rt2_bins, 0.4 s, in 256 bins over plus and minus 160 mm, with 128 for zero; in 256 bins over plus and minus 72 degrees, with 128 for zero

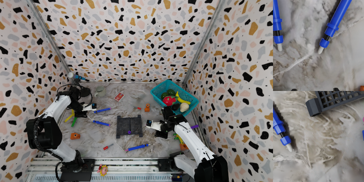R 174 -200 114, 7 37 -93, 96 -27 -3, 38. L 306 309 121, 6 -17 -98, -97 -23 -2, 39. Camera -114 -55 889, 64 -1 -76, 0 -100 1

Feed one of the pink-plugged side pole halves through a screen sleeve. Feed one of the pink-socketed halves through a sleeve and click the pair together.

0 98 146 106 133 125 160 162 126 116 107 125 129 100 163
